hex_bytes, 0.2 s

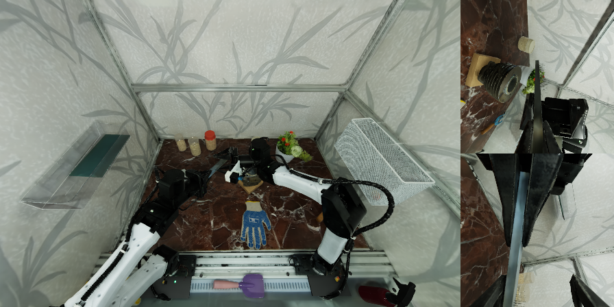R -55 519 381, -100 8 1, -8 -95 30, 64. L -85 526 333, 54 34 77, -5 -90 44, 8. Camera 798, 0 77 64, 100 0 0

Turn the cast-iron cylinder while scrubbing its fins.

70F7AD68A89273197D5137DA7A68D47708C5AC6FFF
